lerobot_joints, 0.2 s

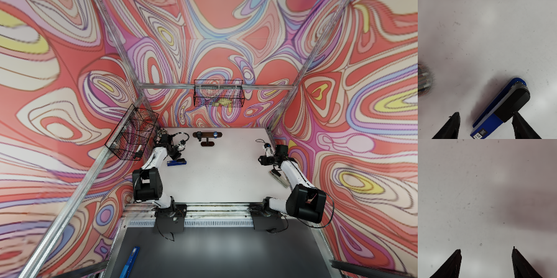R joints -15 75 48 -33 -15 -18, 316 -345 115, 53 13 -84, 14 -99 -6, 56. L joints 4 91 65 -41 10 50, 367 305 114, 40 -15 -91, -68 -70 -18, 55. Camera -108 64 896, 62 0 -78, 0 -100 0
{"right_j1.pos": -14.6, "right_j2.pos": 75.3, "right_j3.pos": 48.2, "right_j4.pos": -33.4, "right_j5.pos": -15.1, "right_j6.pos": -18.5, "right_grip.pos": 61, "left_j1.pos": 4.4, "left_j2.pos": 90.7, "left_j3.pos": 65.2, "left_j4.pos": -41.3, "left_j5.pos": 10.0, "left_j6.pos": 49.6, "left_grip.pos": 59}

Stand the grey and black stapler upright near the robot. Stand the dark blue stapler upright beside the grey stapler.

{"right_j1.pos": -17.9, "right_j2.pos": 77.5, "right_j3.pos": 54.3, "right_j4.pos": -47.0, "right_j5.pos": -7.9, "right_j6.pos": -31.7, "right_grip.pos": 60, "left_j1.pos": 3.7, "left_j2.pos": 94.3, "left_j3.pos": 70.5, "left_j4.pos": -51.7, "left_j5.pos": 6.0, "left_j6.pos": 63.5, "left_grip.pos": 60}
